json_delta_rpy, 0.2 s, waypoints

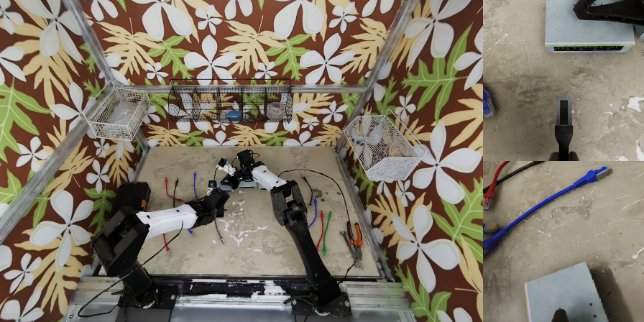R 481 81 44, 3 80 -60, 94 -23 -26, 0. L 341 102 71, 64 2 -77, 2 -100 -2, 6. Camera -97 -48 886, 65 4 -76, 4 -100 -2

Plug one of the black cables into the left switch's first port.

{"left": {"position": {"x": 19.7, "y": -2.4, "z": -26.1}, "rotation": {"roll": -1.1, "pitch": -2.2, "yaw": 0.1}, "grip": 0.00}}
